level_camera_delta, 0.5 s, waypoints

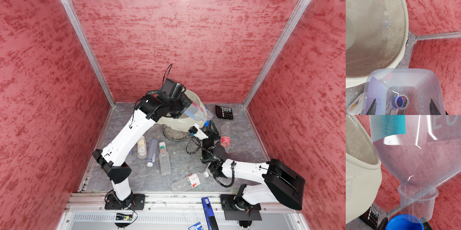R 195 586 431, 16 -18 97, 49 -84 -24, 30. L 70 482 460, 54 60 59, 60 -76 24, 56. Camera 882, 1 77 64, 100 -1 0

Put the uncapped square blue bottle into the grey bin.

R508503495501502501470 L495502499497499500460
